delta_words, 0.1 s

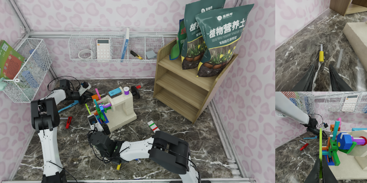R -228 708 392, -50 17 85, 86 0 50, 6. L -321 845 669, 77 51 38, 45 -1 -89, 34. Camera 879, -1 77 64, 100 1 0

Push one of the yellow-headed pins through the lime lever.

R close 6 L right 1 up 1 away 3 tipaway 1 cw 1 close 1
